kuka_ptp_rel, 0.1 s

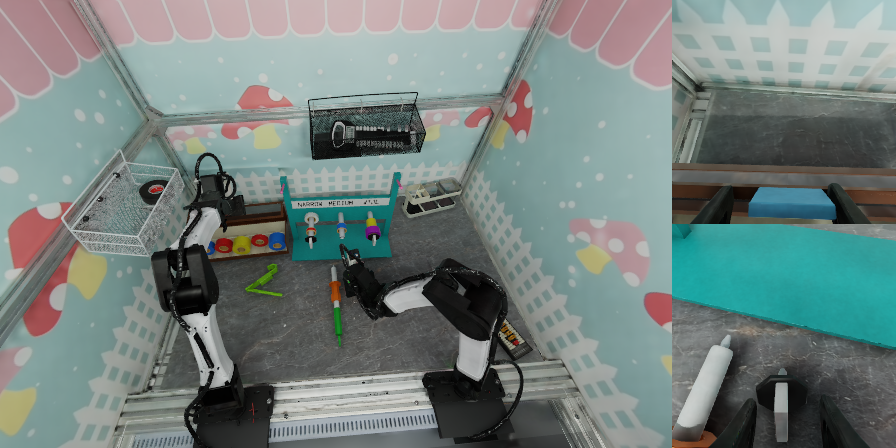R joints 47 108 45 21 24 23, 348 -41 33, 76 19 -62, 23 -97 -2, 43. L joints 6 122 104 -24 1 2, 587 369 166, 73 7 -68, 8 -100 -2, 62. Camera -96 34 852, 64 -3 -77, -7 -100 -1

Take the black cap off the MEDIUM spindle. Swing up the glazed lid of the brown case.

R: PTP_REL {A1 0.54, A2 -1.94, A3 -0.66, A4 -1.30, A5 0.39, A6 0.36}
R: GRIP(43.7)
L: PTP_REL {A1 0.11, A2 -1.52, A3 0.06, A4 -1.10, A5 0.02, A6 -0.01}
L: GRIP(62.1)
